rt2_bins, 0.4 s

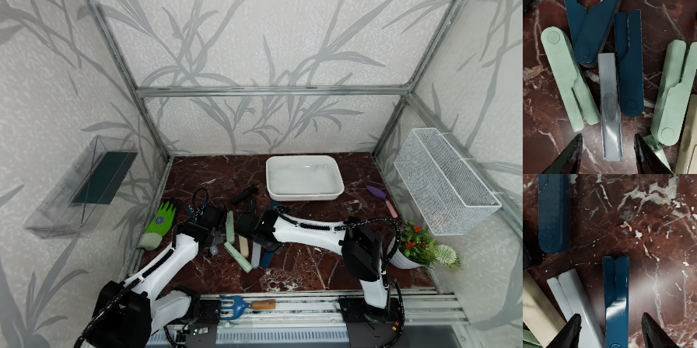R 219 24 81, 32 -12 -94, -46 -89 -5, 53. L 234 266 79, 40 16 -90, 38 -92 1, 47. Camera -121 61 882, 64 0 -77, -1 -100 -1

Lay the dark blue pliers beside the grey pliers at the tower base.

0 128 129 128 128 129 127 114 127 128 127 128 128 128 129
